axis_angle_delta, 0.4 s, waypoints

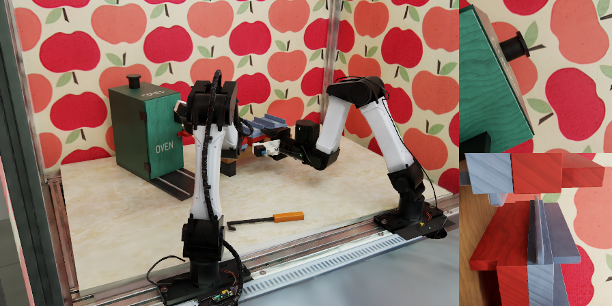R 474 -114 106, 96 28 0, 0 0 100, 45. L 454 160 269, 90 37 24, -8 -40 91, 92. Camera -699 577 632, 83 -40 -40, -43 -90 0

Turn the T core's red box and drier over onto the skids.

right position: 0.9 0.3 -0.3; rotation: 0.72 0.70 0.01 0.4; gripper: 4.6
left position: 0.0 0.0 0.0; gripper: 9.3
